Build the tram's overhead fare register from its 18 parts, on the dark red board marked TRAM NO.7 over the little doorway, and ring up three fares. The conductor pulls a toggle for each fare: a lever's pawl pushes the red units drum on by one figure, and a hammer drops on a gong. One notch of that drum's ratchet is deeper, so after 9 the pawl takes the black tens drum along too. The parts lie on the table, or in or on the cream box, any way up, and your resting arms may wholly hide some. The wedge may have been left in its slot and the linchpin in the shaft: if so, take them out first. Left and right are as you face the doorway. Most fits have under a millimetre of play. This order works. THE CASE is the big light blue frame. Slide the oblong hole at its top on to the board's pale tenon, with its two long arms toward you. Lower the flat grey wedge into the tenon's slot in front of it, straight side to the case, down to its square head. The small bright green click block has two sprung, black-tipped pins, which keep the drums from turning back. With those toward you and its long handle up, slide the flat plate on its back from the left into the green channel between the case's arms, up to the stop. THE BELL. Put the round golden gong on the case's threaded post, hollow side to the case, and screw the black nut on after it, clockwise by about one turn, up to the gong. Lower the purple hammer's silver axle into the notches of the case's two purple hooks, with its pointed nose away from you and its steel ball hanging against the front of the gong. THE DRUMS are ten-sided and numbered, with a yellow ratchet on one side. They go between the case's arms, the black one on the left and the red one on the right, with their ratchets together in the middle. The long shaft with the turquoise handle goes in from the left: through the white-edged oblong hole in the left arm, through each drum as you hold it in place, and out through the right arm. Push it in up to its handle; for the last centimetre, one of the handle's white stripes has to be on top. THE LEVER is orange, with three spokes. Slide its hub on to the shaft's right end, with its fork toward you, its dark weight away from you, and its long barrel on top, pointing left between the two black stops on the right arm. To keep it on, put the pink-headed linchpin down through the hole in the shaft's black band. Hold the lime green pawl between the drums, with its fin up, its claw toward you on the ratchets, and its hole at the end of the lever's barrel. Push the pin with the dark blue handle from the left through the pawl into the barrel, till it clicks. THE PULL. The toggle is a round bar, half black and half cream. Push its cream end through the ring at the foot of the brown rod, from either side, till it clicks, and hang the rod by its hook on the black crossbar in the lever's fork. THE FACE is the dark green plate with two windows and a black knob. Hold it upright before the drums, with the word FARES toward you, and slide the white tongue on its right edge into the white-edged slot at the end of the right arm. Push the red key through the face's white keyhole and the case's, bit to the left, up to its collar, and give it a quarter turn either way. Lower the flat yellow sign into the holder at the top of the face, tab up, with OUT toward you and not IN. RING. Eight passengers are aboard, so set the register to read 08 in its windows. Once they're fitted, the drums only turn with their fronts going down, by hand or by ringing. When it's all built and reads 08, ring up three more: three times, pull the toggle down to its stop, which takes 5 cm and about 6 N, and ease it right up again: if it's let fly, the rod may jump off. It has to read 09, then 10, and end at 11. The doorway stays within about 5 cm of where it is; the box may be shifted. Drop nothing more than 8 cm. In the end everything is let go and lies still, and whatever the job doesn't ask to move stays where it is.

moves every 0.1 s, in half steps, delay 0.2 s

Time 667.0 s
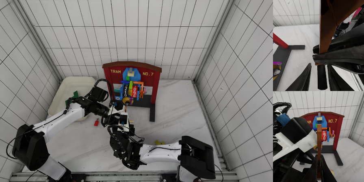C550 R486659346507502600600505493005 L484671344584552488488497401040

R514502502499506496495 L499496498
R512502501499506498495 L499496498
R508502500 L499496498
R506500500 L499498498
R502496501
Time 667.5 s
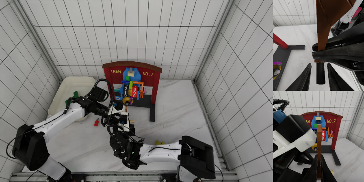C550 R488659346510502599599501490005 L484671344584552488488497401040

R502494501
R500492500
R500492500
R500492500
R498492499
